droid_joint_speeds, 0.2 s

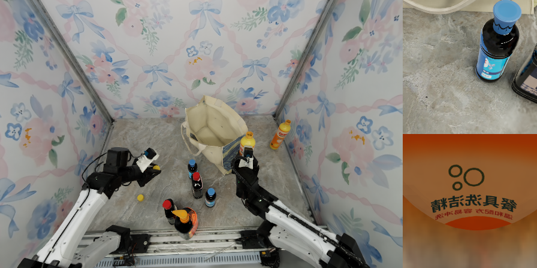R joints 41 50 29 9 53 6, 294 -231 258, 96 -23 -14, -22 -97 8, 47. L joints -12 59 52 -41 31 28, 252 158 224, 44 -63 -64, -81 -59 3, 31. Camera -90 -32 918, 61 -1 -80, -3 -100 -1

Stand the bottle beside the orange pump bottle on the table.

[-0.58, 0.14, -0.19, 0.43, -0.33, -0.10, 0.97, 0.18, 0.36, -0.28, 0.38, 0.20, 0.34, 1.00]
